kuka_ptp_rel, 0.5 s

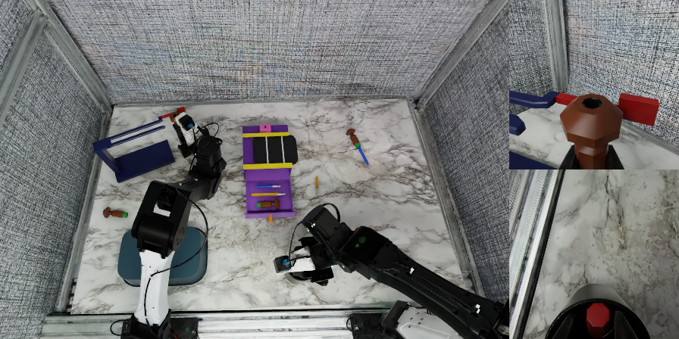R joints 45 77 52 -46 -26 -53, 147 -55 108, -11 51 -85, 98 21 0, 29. L joints -17 136 79 57 -58 -1, 572 274 129, 76 65 0, 65 -76 0, 21. Camera 32 49 914, 44 -1 -90, -2 -100 0

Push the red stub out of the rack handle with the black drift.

R: PTP_REL {A1 -0.12, A2 -0.01, A3 0.01, A4 -0.10, A5 -0.03, A6 -0.14}
R: GRIP(28.3)
L: GRIP(0.0)
